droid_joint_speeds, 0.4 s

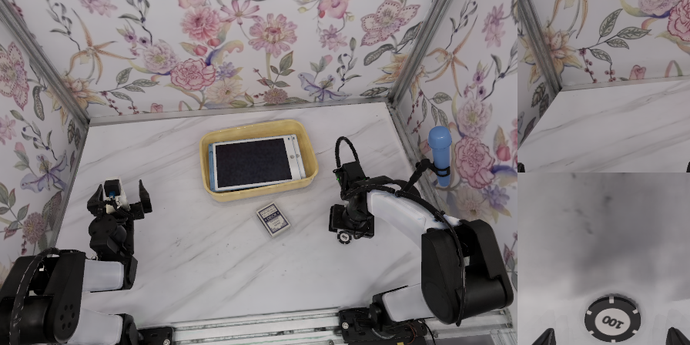R joints 10 84 46 -48 2 24, 234 -267 37, 6 -2 -100, -26 -96 0, 63. L joints -1 88 12 73 -10 10, 365 329 148, 98 17 -4, 16 -97 -18, 94. Camera -84 -14 847, 55 -3 -84, -8 -100 -2

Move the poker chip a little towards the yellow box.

[-0.01, 0.04, -0.08, 0.10, -0.01, -0.01, 0.32, 0.00, 0.00, 0.00, 0.00, 0.00, 0.00, 0.00]
